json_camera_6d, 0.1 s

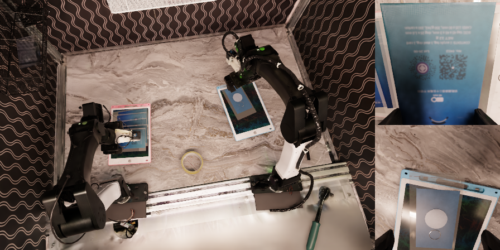R 213 -176 919, -5 15 99, 88 -46 11, 92. L -270 58 883, 17 17 97, 5 98 -18, 75. Camera 918, -2 -31 -95
{"right": {"position": [0.213, -0.176, 0.919], "rotation": [-0.470, -0.876, 0.106, 0.881, -0.460, 0.111], "gripper": 0.092}, "left": {"position": [-0.270, 0.058, 0.883], "rotation": [0.984, -0.080, -0.159, 0.051, 0.983, -0.179], "gripper": 0.075}}

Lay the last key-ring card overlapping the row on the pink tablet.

{"right": {"position": [0.230, -0.135, 0.935], "rotation": [-0.472, -0.829, 0.300, 0.881, -0.453, 0.134], "gripper": 0.092}, "left": {"position": [-0.269, 0.058, 0.883], "rotation": [0.983, -0.084, -0.163, 0.054, 0.982, -0.180], "gripper": 0.062}}
